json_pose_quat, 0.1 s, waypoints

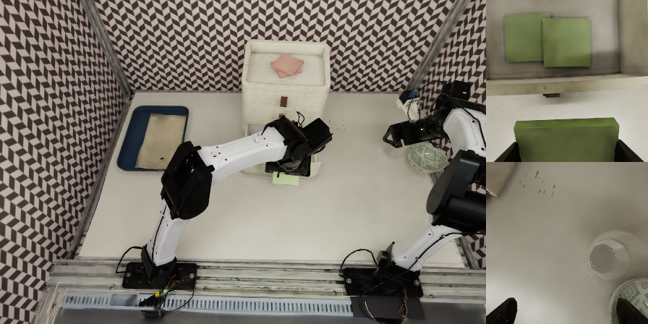R 391 -391 155, 48 19 -86, 32 -95 -3, 85. L 290 -49 125, 38 -3 -92, -10 -99 -1, 76. Camera -198 47 859, 57 4 -82, 3 -100 -2
{"right": {"position": [0.391, -0.391, 0.155], "rotation": [0.057, -0.951, -0.155, -0.263], "gripper": 0.085}, "left": {"position": [0.290, -0.049, 0.125], "rotation": [0.007, 0.979, -0.050, 0.197], "gripper": 0.076}}

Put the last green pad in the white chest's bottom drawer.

{"right": {"position": [0.397, -0.414, 0.156], "rotation": [0.068, -0.939, -0.190, -0.278]}, "left": {"position": [0.328, -0.052, 0.137], "rotation": [-0.005, 0.977, -0.058, 0.206], "gripper": 0.036}}
